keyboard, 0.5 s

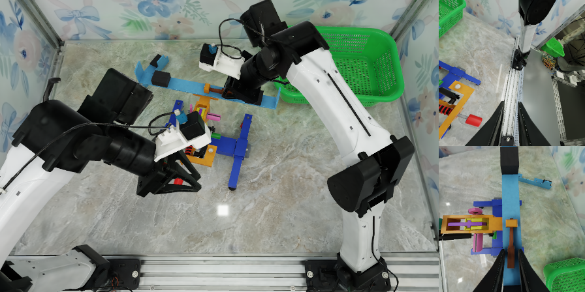R 14 609 401, -52 84 14, 25 -1 97, 22. L -51 516 153, 76 62 -21, 10 -43 -90, 23. Camera 844, -1 92 39, 100 1 0

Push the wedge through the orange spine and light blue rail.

R> r1 L> d1 r2 w1
